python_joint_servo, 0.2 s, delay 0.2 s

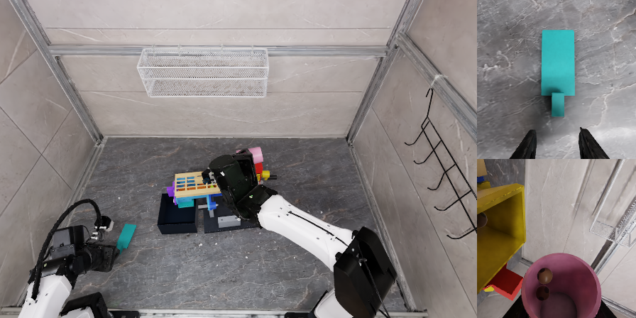R joints 46 89 69 -10 52 -81, 388 -96 276, 93 -17 -31, 34 21 92, 51. L joints 17 41 19 -40 11 21, 189 327 57, 50 -6 -86, -12 -99 0, 40. Camera -115 -77 873, 65 1 -76, 1 -100 0
right.servo_j([0.797, 1.557, 1.200, -0.167, 0.911, -1.413])
right.gripper.move(0.051)
left.servo_j([0.293, 0.714, 0.332, -0.696, 0.190, 0.372])
left.gripper.move(0.040)

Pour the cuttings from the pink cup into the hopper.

right.servo_j([0.823, 1.616, 1.160, -0.071, 1.014, -1.578])
right.gripper.move(0.046)
